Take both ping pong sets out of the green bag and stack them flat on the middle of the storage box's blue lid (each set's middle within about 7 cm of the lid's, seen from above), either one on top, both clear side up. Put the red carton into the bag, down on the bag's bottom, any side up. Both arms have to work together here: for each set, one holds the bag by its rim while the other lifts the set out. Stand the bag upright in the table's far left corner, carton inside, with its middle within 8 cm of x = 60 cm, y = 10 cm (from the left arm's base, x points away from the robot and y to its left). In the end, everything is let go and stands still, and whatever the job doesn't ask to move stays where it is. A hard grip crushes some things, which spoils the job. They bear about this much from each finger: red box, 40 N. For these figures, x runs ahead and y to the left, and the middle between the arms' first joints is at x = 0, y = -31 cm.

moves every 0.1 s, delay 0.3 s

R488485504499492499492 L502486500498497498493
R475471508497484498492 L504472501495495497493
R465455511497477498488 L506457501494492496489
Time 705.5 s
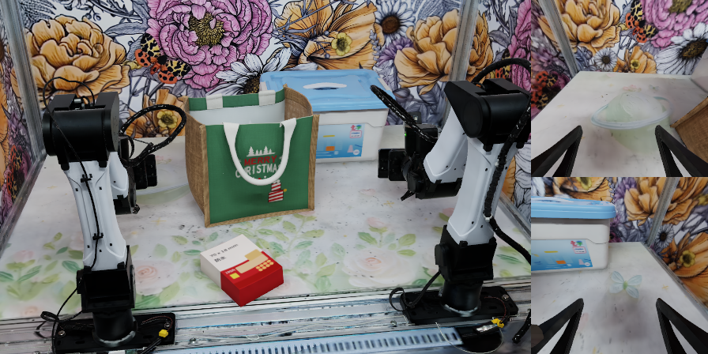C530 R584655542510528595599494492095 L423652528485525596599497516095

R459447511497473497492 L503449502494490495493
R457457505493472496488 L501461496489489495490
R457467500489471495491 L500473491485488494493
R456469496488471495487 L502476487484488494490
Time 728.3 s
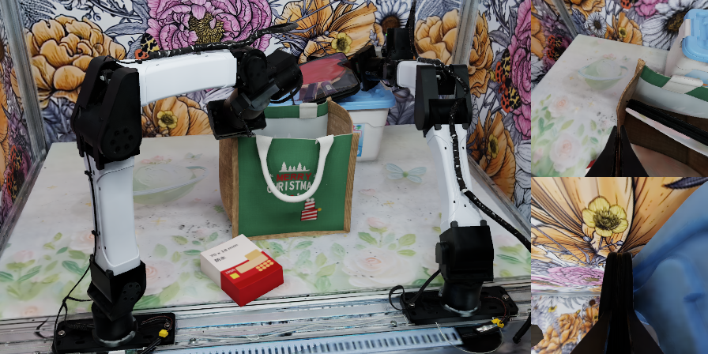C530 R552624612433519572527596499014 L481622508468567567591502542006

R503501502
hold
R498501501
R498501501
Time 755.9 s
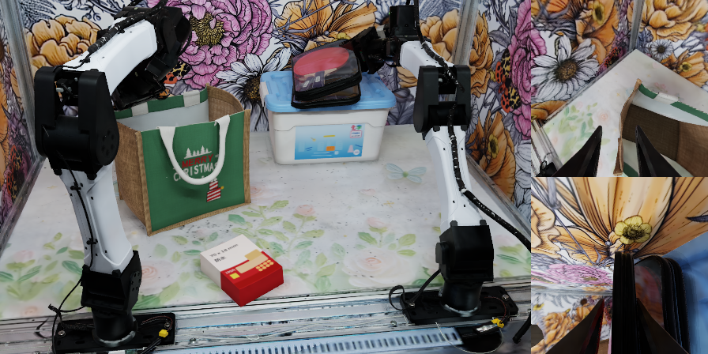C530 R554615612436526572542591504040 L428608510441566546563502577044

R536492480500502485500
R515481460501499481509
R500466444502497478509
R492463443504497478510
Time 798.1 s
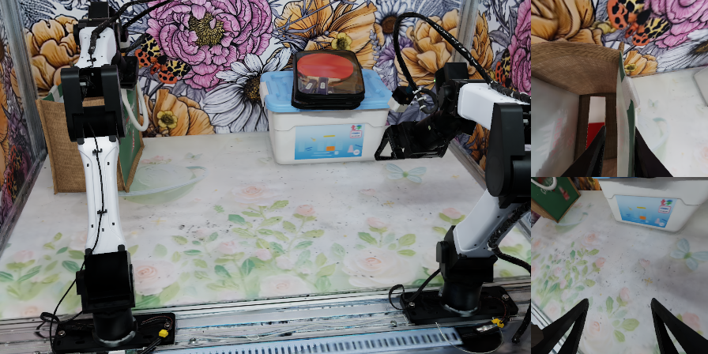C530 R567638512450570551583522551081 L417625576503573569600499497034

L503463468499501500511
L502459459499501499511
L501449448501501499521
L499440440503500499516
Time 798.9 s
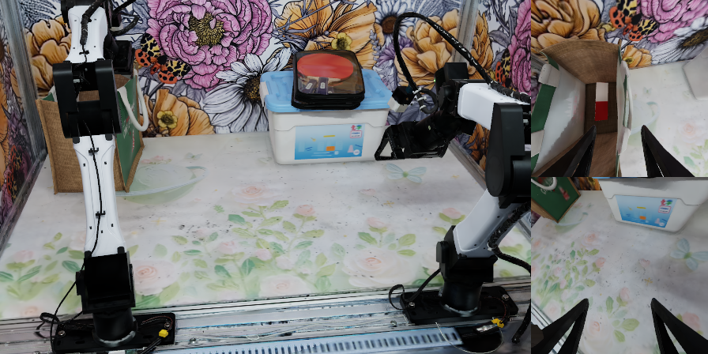C530 R567638512450570551583522551081 L416610560502575566600500497059

L504496492
L504494493
L503492494
L502491494
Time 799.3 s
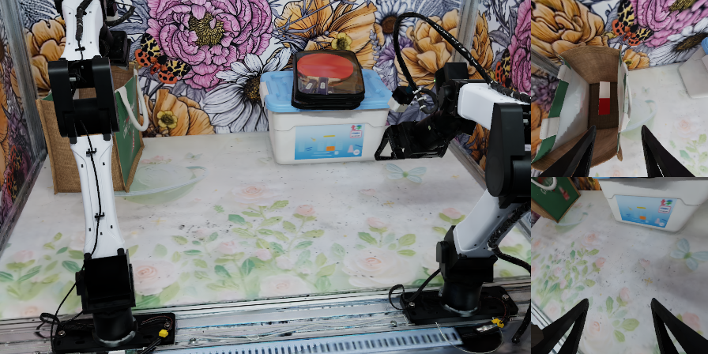C530 R567638512450570551583522551081 L416606557502574567600500496059

L501490495
L500491496
L499494498
hold
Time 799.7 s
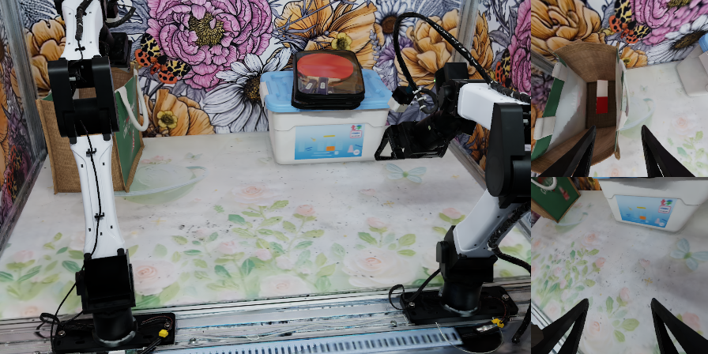C530 R567638512450570551583522551081 L417606556504575566600499495059

hold
L500501501
L500501501
L500501501
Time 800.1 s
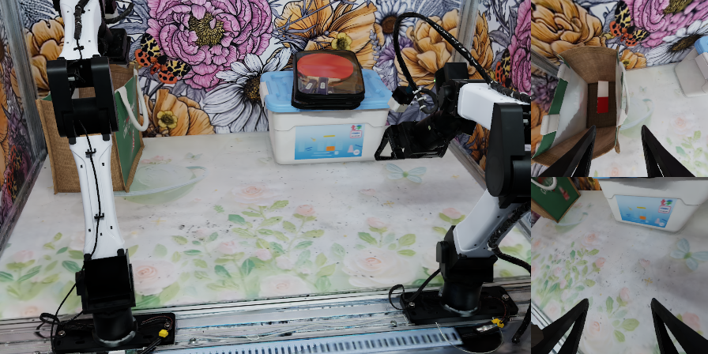C530 R567638512450570551583522551081 L417604555504573568600499495059

L500501501
hold
hold
hold
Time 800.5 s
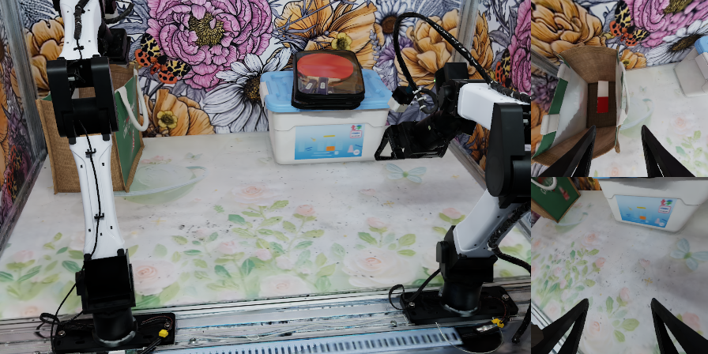C530 R567638512450570551583522551081 L417604555504574568600499495059

hold
hold
hold
hold
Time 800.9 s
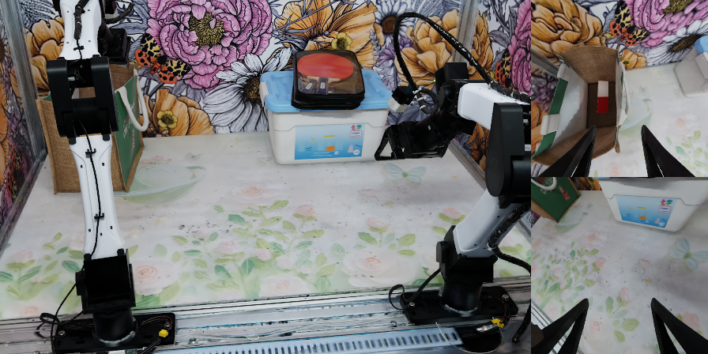C530 R567638512450570551583522551081 L417604555504574568600499495059

hold
hold
hold
hold
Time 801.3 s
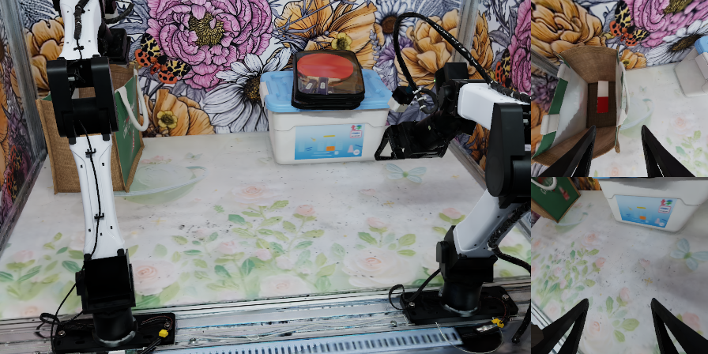C530 R567638512450570551583522551081 L417604555504574568600499495059

done
